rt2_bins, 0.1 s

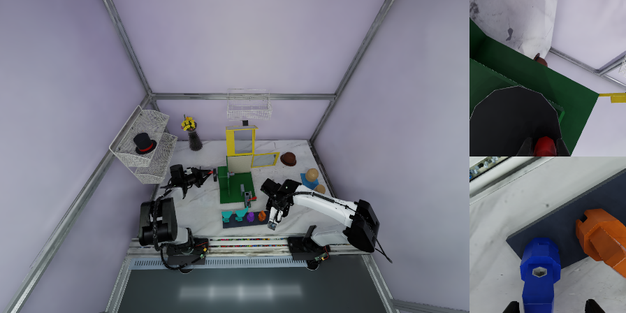R 141 -137 100, 0 0 -100, 44 90 0, 43. L 348 216 153, 57 -78 -27, 47 4 88, 16. Camera -126 80 892, 62 -2 -78, -2 -100 1

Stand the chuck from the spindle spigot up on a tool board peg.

0 127 132 130 127 129 115 136 128 128 128 128 128 128 254
